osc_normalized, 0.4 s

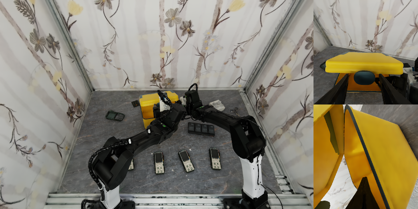R 482 18 125, 40 73 -55, -27 -48 -83, 0. L 445 65 227, 93 19 -31, 20 -98 1, 65. Camera -100 94 904, 63 0 -78, -2 -100 -2

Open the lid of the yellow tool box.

[0.000, 0.000, 0.000, 0.000, 0.000, 0.000, 1.00, 0.004, -0.003, -0.007, 0.009, 0.004, -0.004, -0.35]
